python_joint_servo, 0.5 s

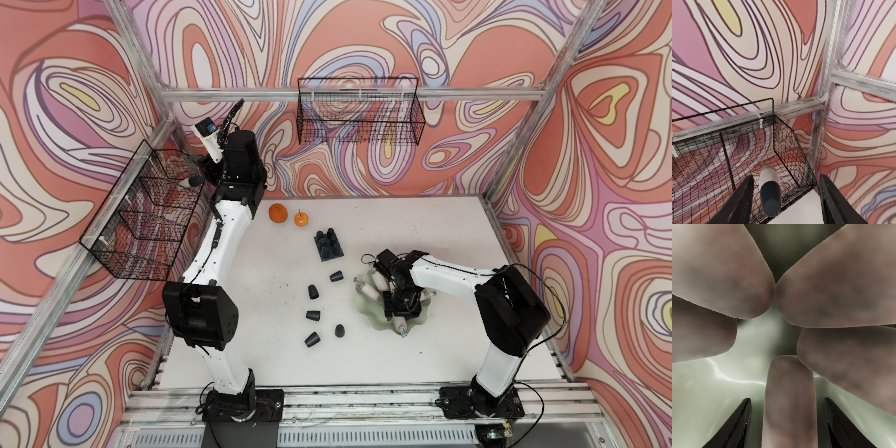R joints 37 104 65 -57 -5 37, 221 -116 36, -13 2 -99, -1 -100 -2, 51. L joints -7 103 106 -8 -64 -7, 487 396 438, 55 84 -5, 84 -55 4, 48. Camera -119 65 896, 63 0 -78, -1 -100 -1
right.servo_j([0.651, 1.812, 1.140, -0.989, -0.096, 0.649])
right.gripper.move(0.051)
left.servo_j([-0.124, 1.794, 1.845, -0.133, -1.109, -0.117])
left.gripper.move(0.048)

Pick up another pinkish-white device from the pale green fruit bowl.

right.servo_j([0.651, 1.812, 1.140, -0.989, -0.097, 0.649])
right.gripper.move(0.050)
left.servo_j([-0.370, 1.275, 1.263, -0.463, -0.684, -0.734])
left.gripper.move(0.054)
